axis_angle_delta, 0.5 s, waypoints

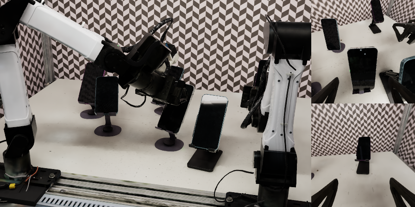R 378 -294 137, 100 -1 -9, -2 -100 -7, 98. L 246 -30 166, 77 -35 -53, -42 -91 0, 91. Camera -780 -223 562, 90 21 -38, 22 -97 0

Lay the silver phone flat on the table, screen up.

left position: 4.4 -2.1 -2.3; rotation: 0.32 -0.24 0.92 4.7; gripper: 9.0
